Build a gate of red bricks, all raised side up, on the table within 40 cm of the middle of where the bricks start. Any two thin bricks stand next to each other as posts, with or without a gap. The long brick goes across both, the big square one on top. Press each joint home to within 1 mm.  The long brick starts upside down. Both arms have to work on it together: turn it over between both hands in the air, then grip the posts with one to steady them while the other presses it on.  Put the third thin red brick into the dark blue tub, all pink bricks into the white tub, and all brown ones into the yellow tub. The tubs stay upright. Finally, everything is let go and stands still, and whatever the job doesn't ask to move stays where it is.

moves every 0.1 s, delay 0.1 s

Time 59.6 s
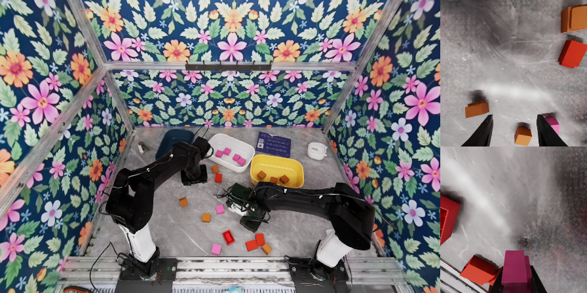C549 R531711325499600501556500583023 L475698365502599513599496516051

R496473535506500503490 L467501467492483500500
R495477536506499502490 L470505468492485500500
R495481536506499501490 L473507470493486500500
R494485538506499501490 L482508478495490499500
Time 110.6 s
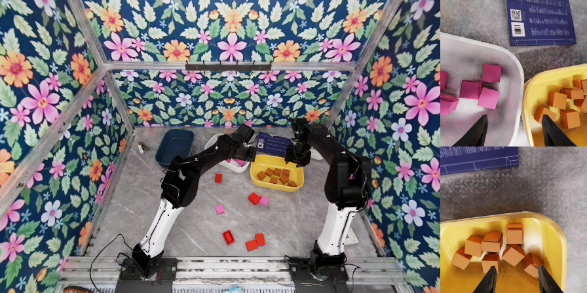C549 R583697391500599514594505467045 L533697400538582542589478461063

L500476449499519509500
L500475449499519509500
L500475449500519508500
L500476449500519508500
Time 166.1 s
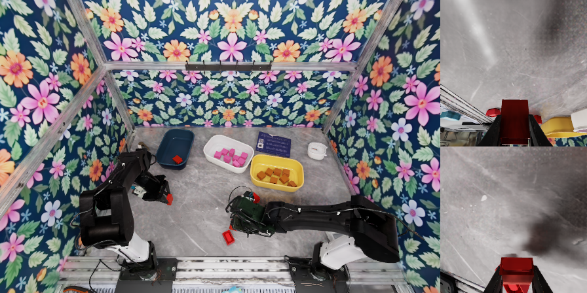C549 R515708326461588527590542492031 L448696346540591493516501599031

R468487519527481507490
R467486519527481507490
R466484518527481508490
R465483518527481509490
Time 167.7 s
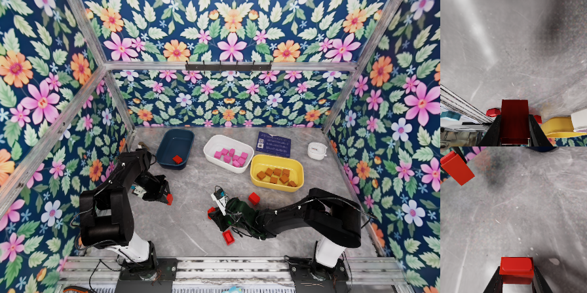C549 R491707337429556542564528571031 L448696346540591493516501599031

R485483507510493508490
R487482506508495508490
R489481506506497508490
R490482505505498507490
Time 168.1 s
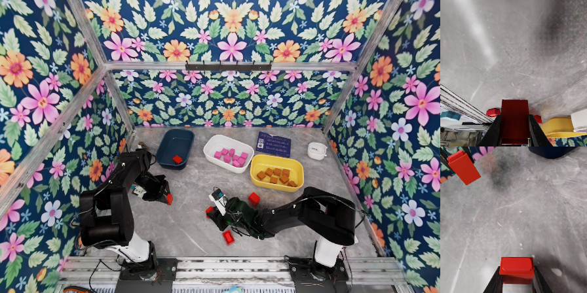C549 R489707338426553541560524576031 L448696346540591493516501599031

R491484505504499507490
R492485505504499506490
R493486505503499506490
R494489504502500504490
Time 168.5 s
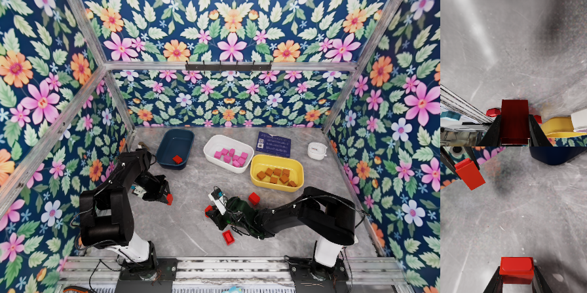C549 R488706338424550542559524577031 L448696346540591493516501599031

R495492502502500503490
R496495501
R497496500
R498498500
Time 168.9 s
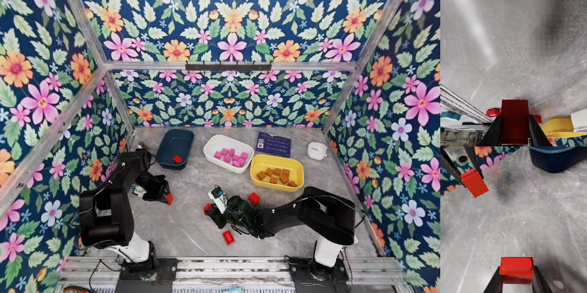C549 R487704339423547542558524578031 L448696346540591493516501599031

hold
hold
hold
R501502500
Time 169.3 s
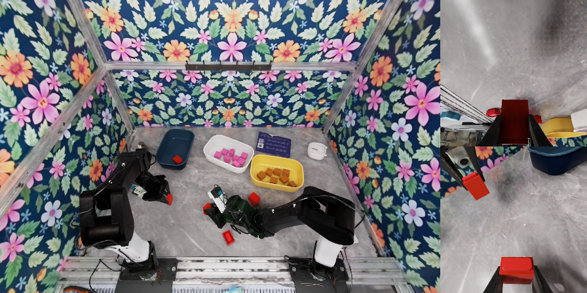C549 R487703339422547543558525578031 L448696346540591493516501599031

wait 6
R494501503506495501490
R486500505512490502490
R479498508517485503490
R476493510520483505490
R474489510522482507490
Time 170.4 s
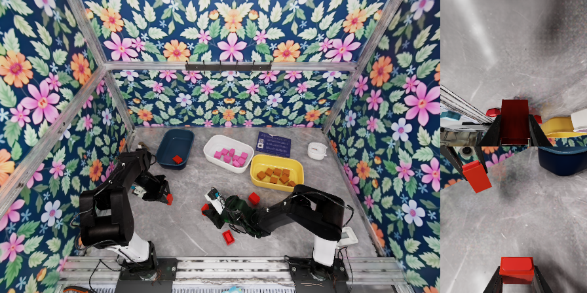C549 R485707340421546540552518583031 L448696346540591493516501599031

R474489507522482507490
R481498503517486506490
R488505500511490505490
R495509499507494504490
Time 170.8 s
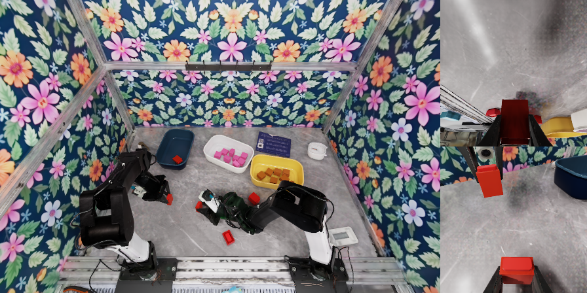C549 R478708344413536534538505592031 L448696346540591493516501599031

R497510499504497503490
R498506500503498503490
R499504501502499503490
hold
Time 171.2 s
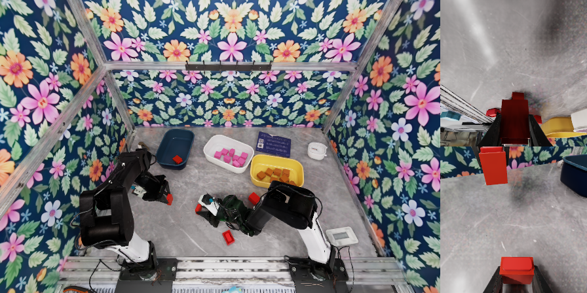C549 R477713343411534532534501594031 L448696346540591493516501599031

hold
hold
hold
hold
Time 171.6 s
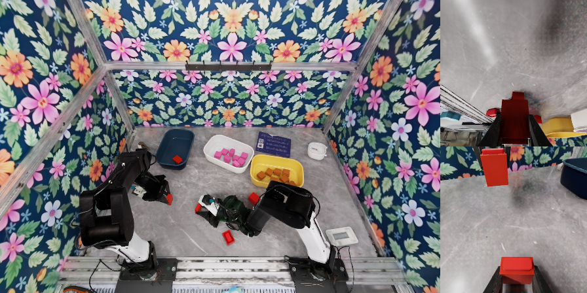C549 R476713343411532532534500594031 L448696346540591493516501599031

hold
L508505503500503500490
L516510505500506500490
R501501499500500500536 L527517507500509500490
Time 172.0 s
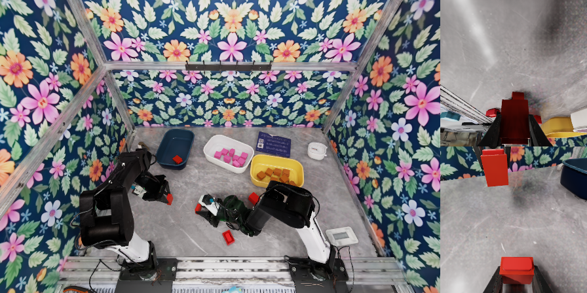C549 R476713343411532532533500594031 L448696347540592493517500599031

R501501499500500500536 L534524508499511500490
R501501499500500500530 L535528508498510500490
L533528508499508500490
L528526505499505500490
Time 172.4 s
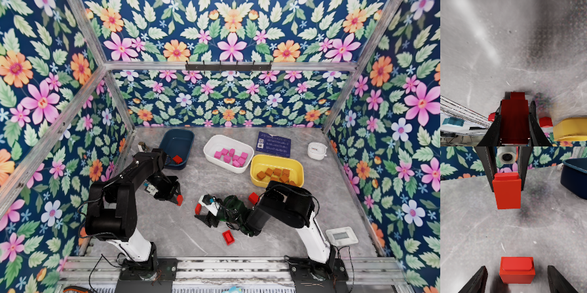C549 R476714343411532532533500594066 L458702348538592488530500595031

L524525502
R508489497501500501500 L518521500
R516476495501500502500 L514518500
R519473492502499500500 L509513501
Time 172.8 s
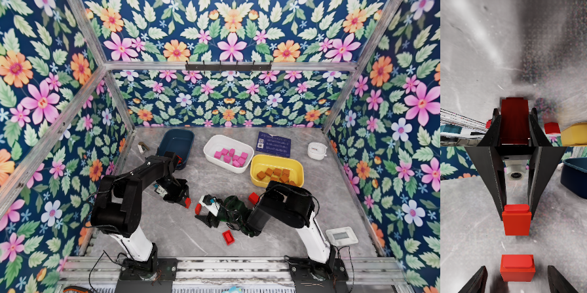C549 R478714343411533531533501594066 L465708348537592487534499594031

R516465494503497499500 L506510501
R513470493503496497500 L504507500
R515482490501495493500 L504507498
R519492485500493485500 L504506497
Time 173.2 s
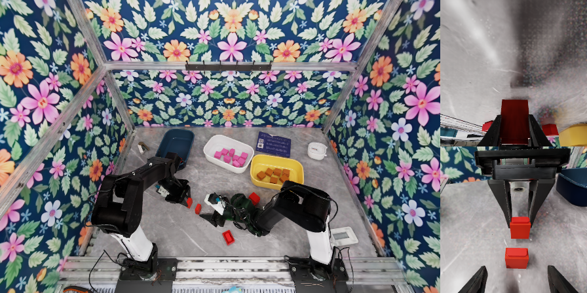C549 R483706341410532531532498595066 L466709349538592489533498594031

R522494481501490479500 L503506497497500500490
R523496478501488475500 L503505497
R523501477500487472500 L502503498
R522508477499486470500 L501501499
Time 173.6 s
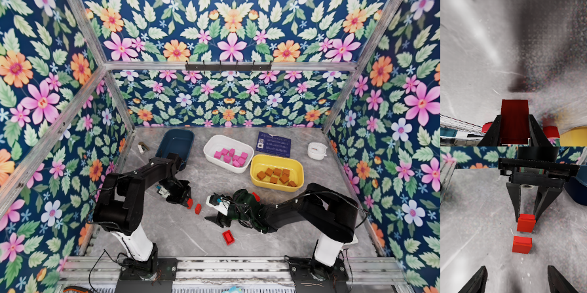C549 R488702337414545524523491597066 L467711348537592487533500594031

R522510476499486469500
R523509475499486469500
R524506475499486470500
R523501473500485470500
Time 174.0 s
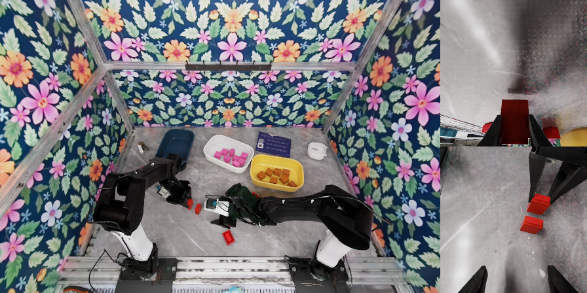C549 R493704333427567515508487599066 L467711348537592486533501594031

R525497474500485470500
R526494475501485470500
R528494475501485470500
R526499480501489476500
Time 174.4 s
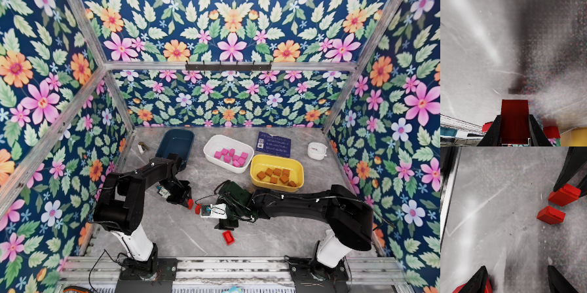C549 R495703328442581507493486599066 L467711348538592486533501594031

R527504480500490476500
R527507482500491476500
R523503483500491478500
R518499487501493483500
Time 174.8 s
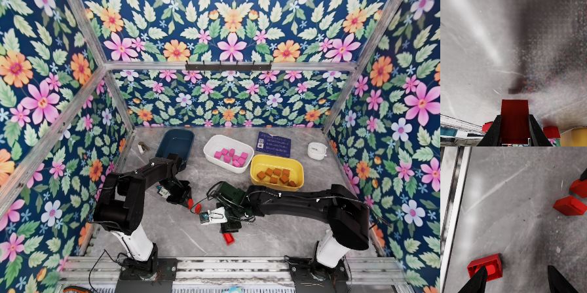C549 R499702323460591502478488597066 L467711348538592486533501594031

R518498488501494485500
R518498488500494485500
R517498487500494484500
R517497487500493483500
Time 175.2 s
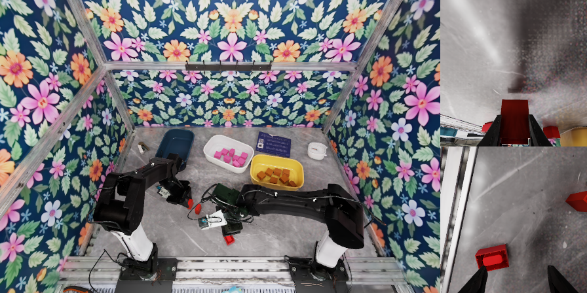C549 R502702321470595501472490595066 L467711348538592486533501594031

R516497488501494485500
R516497490500496489500
R515497492500497491500
R512497494500498493500
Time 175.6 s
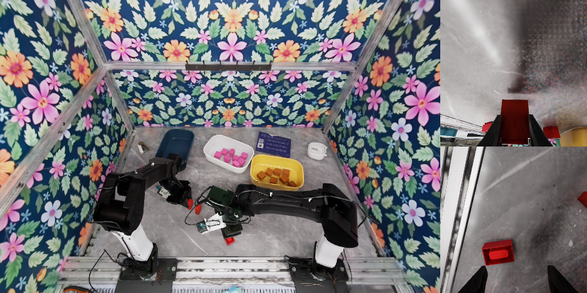C549 R503702319478598500467492594066 L467711348538592486533501594031

R510496495500498495500
R508496495500498495500
R508496495500499496500
R506496496500499496500
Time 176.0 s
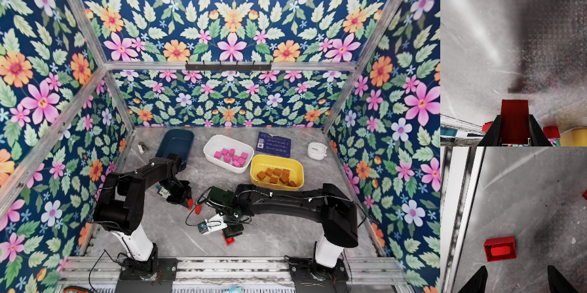C549 R504702319480598500466493594066 L467711348538592486533501594031

R505497496
R504498498
R503499499
hold
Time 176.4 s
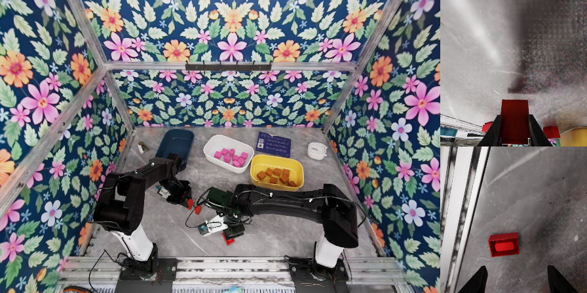C549 R505701318483599500465494593066 L467711348538592486533501594031

hold
hold
hold
R503500496501496494500
R508501491501493487500
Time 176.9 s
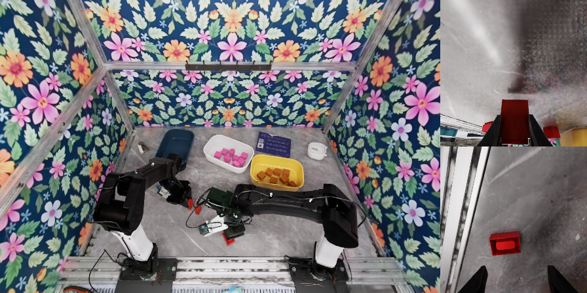C549 R506701318484599500465495593066 L467711348538592486533501594031

R508507490501492486500
R511516491500493485500
R513521495500496489500
R509520498500498493500
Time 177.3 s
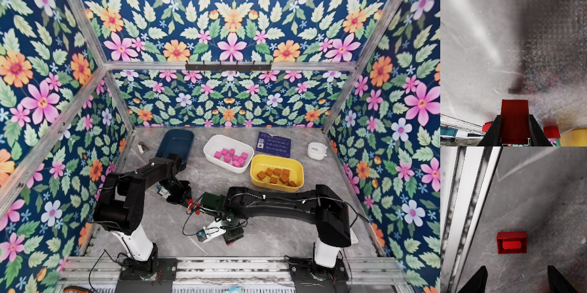C549 R506702315495600500458497591066 L467711348538592486533501594031

R505523500500499496500 L504506498
R504530499500499497500 L507511495500499499490
R504536499500499497500 L512512493
R503537499 L515512491
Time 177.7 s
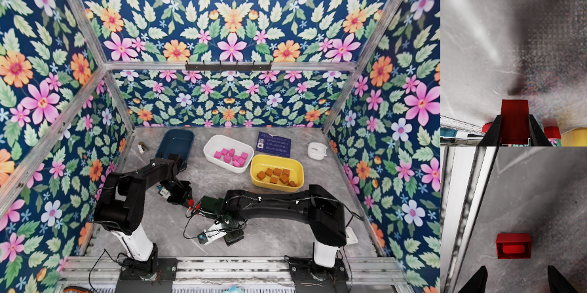C549 R508707315498600501457498590066 L468712348538592486534501594031

R501531499 L516507494
R499526500 L515505497501497499490
R500518499 L509503499501496499490
R501514499 L505502499501497500490
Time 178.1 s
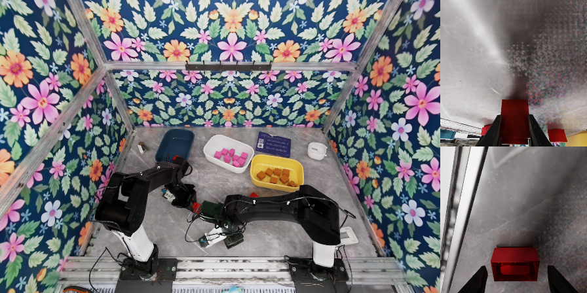C549 R508714315499600501457499590066 L472714345538591485534501594031

R503511499 L502502500
R504510498
R506510498499499497500
R506510497499499497500
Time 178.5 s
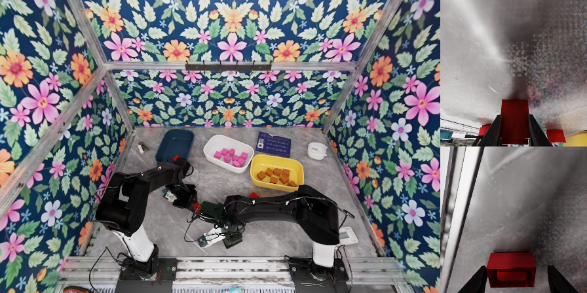C549 R507715315497600502457497590066 L473714345538591486533501595031

R506509498499499497500
R504505498
R501501499500500500460 L499501499501500500536
R500499500500500500460 L499500499500500500536
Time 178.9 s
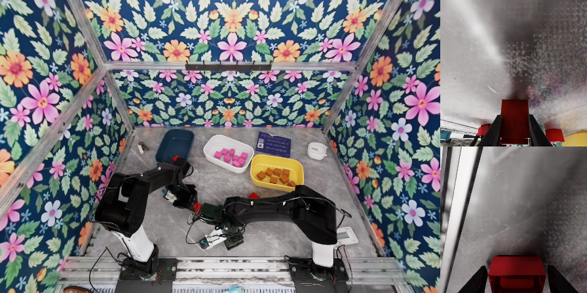C549 R508718315500600501456499590066 L473714345539591487532501595031

R499499500500500500460 L499500499500500500530
R500499500500500500460 L499498502
R500490500500500500460 L500498502
R500481500500500500460 L500498502
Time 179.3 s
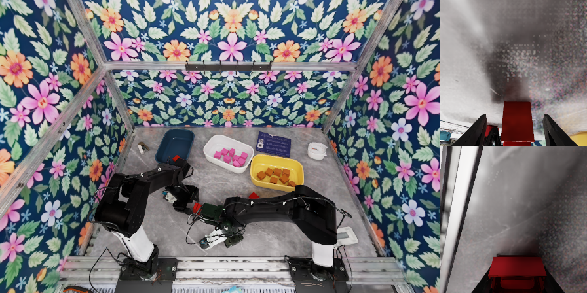C549 R508718315500600501456499590047 L473715345539591486532501595066

R500470503503497506490 L496486506502501500500
R498460506506495514490 L492474511503501500500
R498456509508492520490 L491462510507505499500
R498458512510491524490 L490456507510508498500
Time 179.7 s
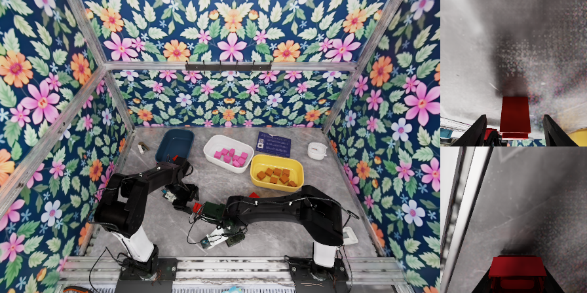C549 R509713315496600502453496588047 L473711346539591488532499595066

R496465514511491524490 L494463498512513497500
R494470516511490525490 L498470494514517497500
R491470517511490526490 L502477494516519496500
R489468517511490527490 L504479495518520496500
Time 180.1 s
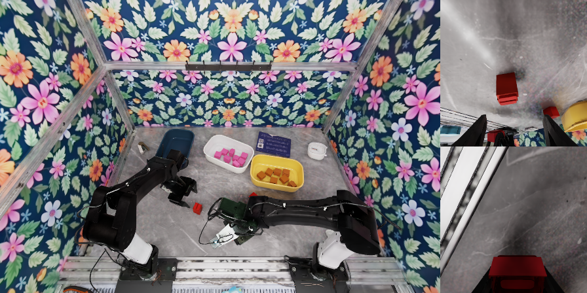C549 R512705316476597510447478582047 L472700348541591497542484589066

R487465515511489529490 L506484493518520495500
R486464514511489529490 L509487493518521495500
R487464514511488530490 L511488493518521494500
R486463513511488530490 L513488496519521493500
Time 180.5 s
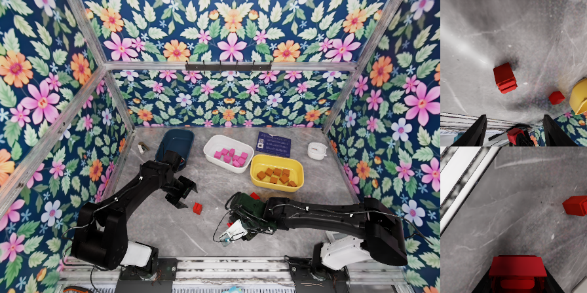C549 R513699320455588515446460574047 L472695345544590505556469577066

R486462512512488530490 L513487497520521493500
R485460511512487530490 L514487497520522493500
R486459511513487531490 L515486498521522492500
R487457512513486531490 L515485500522522492500
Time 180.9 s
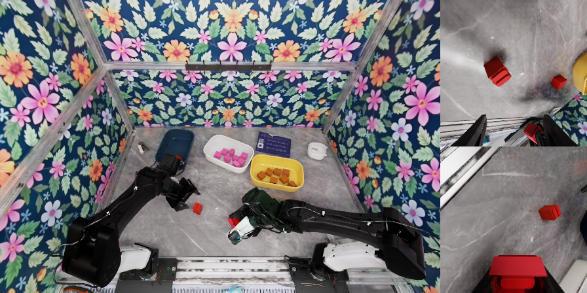C549 R513695323436575517450442565047 L475692342550586511566454559066

R488457510514486532490 L514484500523522492500
R487454510514486532490 L515483501524523492500
R488453508515485532490 L515483501524523492500
R489450508515485532490 L516483501524523492500
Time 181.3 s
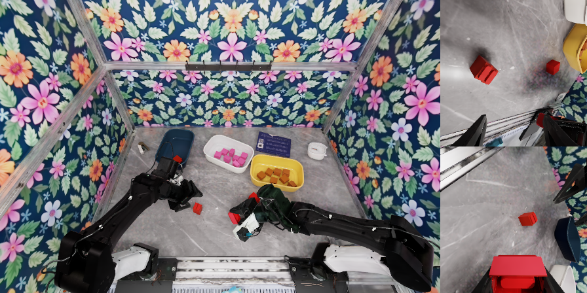C549 R512690327419557516459427555047 L477688341557580517572441536066

R491449507516485533490 L516482501524523492500
R493450506516485532490 L516481500524523491500
R494459502513488525490 L513484501519518493500
R494466499511491518490 L510489502513512495500
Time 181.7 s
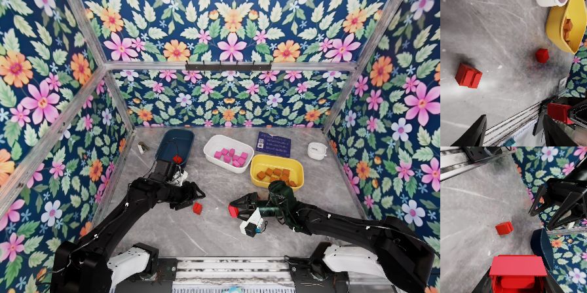C549 R512684330408537512472415546047 L479685340564575519574434513066

R495470497509493513490 L507492504509508496500
R497477499506496509490 L506494504507506496500
R499483500504497506490 L506494504506504496500
R500486501504498505490 L505495503505504497500
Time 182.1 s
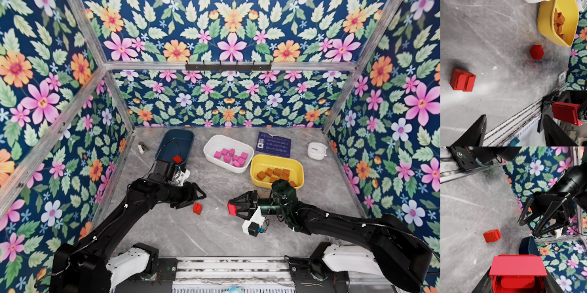C549 R510679329404525508479410539047 L481684340567571520573431502066

R500488501503499504490 L504495503504503498500
R500490501502500503490 L502496503503502498500
R500493501 L502497502
R500495501 L501498501
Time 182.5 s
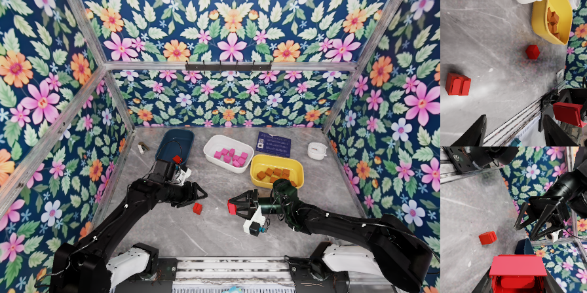C549 R510677329403522507481409536047 L482683340569569520571430497066

R500496501
R500497501
R500498501
hold
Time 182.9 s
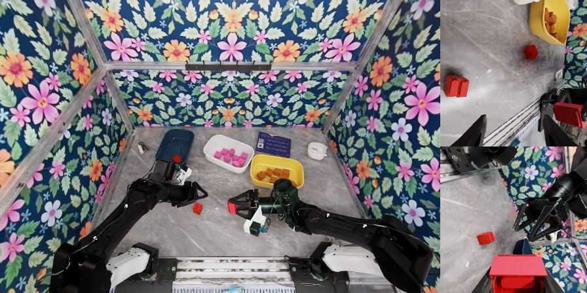C549 R510676329403521507482408536047 L482682340570569520570429496066

hold
R501494504503498506490 L502496499505505499500
R501488506506495512490 L505492497511510497500
R501487506507493515490 L508488496516515496500
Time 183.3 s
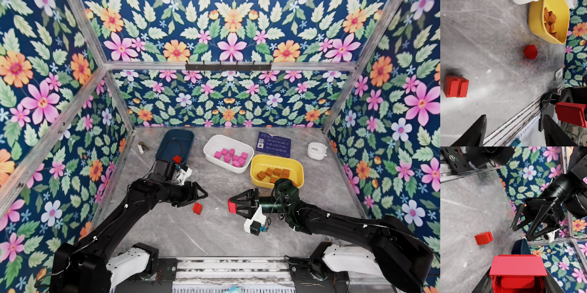C549 R510675330402520507484408535047 L482682340570568520570429495066

R501491501506491514490 L509486495520518494500
R501491497506491512490 L510486495521519494500
R501489496506492511490 L510486495521520494500
R501494495504495507490 L510485496521520494500
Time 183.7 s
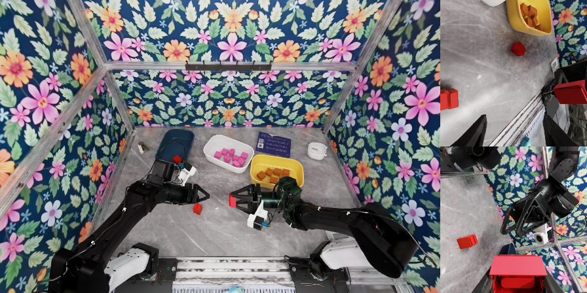C549 R510671333400506503495405529047 L485679339576562519565429473066

R501499494501497504490 L510485496522520494500
R501504495 L510485496522520493500
R501507497 L510484496522520493500
R500510498498499498490 L510485496522520493500
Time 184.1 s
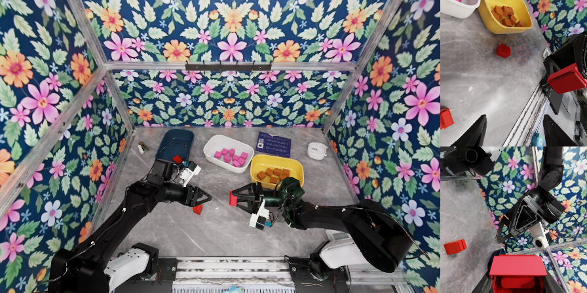C549 R510667333400498500501403524047 L487675338583554515553433448066

R500512498497499498490 L511485496522520493500
R500511499497500498490 L511484497522520493500
R500508499 L512483497523520493500
R500502500 L513480497523521493500
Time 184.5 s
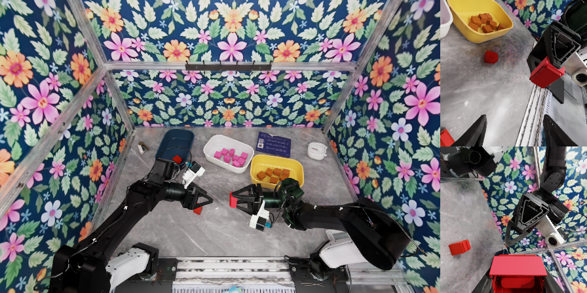C549 R511669332400499499500403526047 L490673336589546508536444425066

L514479497524521492500
L515479496523521492500
L515482494522520493500
L516486495517516494500
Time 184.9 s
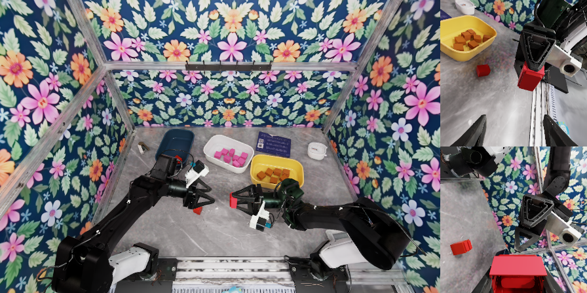C549 R511669332400500499500404526047 L494668336592540500517460410066

L515490496512512495500
L514493497509508496500
L511494499507506497500
L510495500505504497500
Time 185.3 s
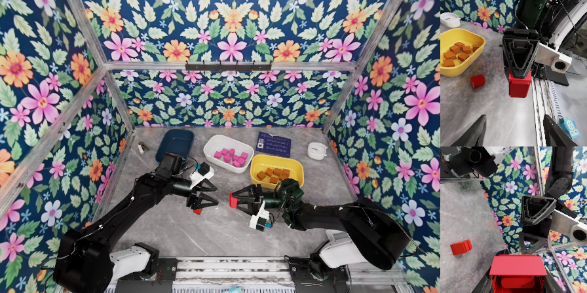C549 R511669332400500499500404526047 L497667334593537494506470405066

L510498501502502498500
L511500501
L508502501
L505504502
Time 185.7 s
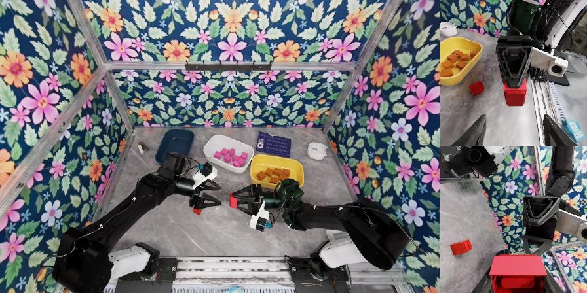C549 R511669332400500499500404526047 L500665334593535492501475403066

L502506503498499501500
L501506503497499501500
L501506502497499502500
L501506501497499502500
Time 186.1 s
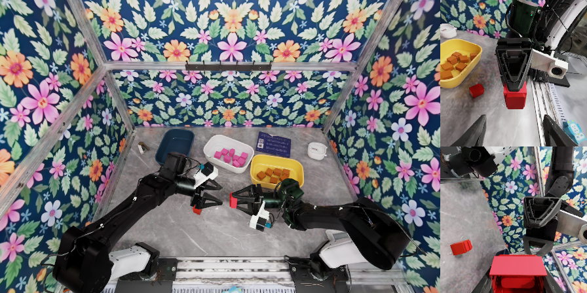C549 R511669332400500499500404526047 L501665334594534492500475403066

L501505501
L500504501
L500503501
hold
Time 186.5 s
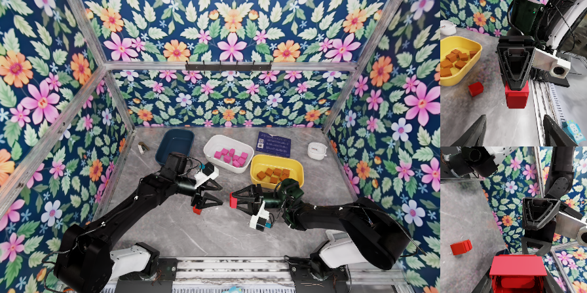C549 R511669332400500499500404526047 L502666334593535492501474404066

hold
hold
hold
L509503497
L516506495500499500500
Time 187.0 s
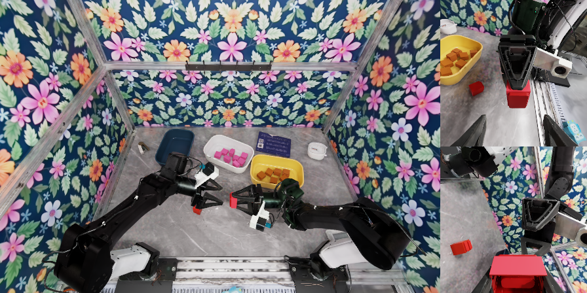C549 R511669332400500499500404526047 L501666334593535492502473404066

L515505497
L514502502502497499500
L514498506503497498500
L514499505503498498500
